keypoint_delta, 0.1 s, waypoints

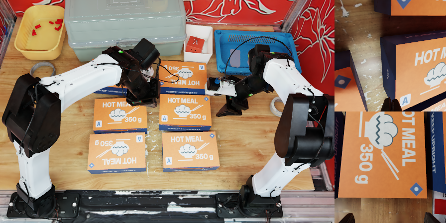R 203 758 433, -54 84 1, -1 -2 100, 69. L -9 760 428, 39 92 -1, 92 -39 -1, 0. Camera 852, 4 88 47, 100 -5 0

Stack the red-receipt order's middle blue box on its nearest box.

R499502497496497493498501502 L499501499499501498499501498
